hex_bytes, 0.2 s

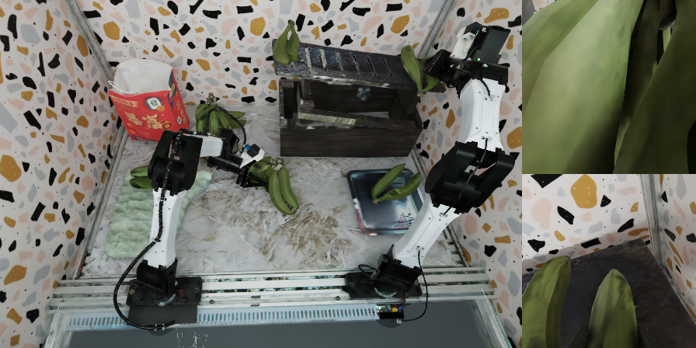R 500 503 723, 0 47 88, 92 35 -18, 35. L 18 800 529, 93 26 -27, -24 -13 -96, 61. Camera 851, 0 83 56, 100 0 0

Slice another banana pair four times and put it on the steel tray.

7F17FC7FF800800800B258008008008008008006AF
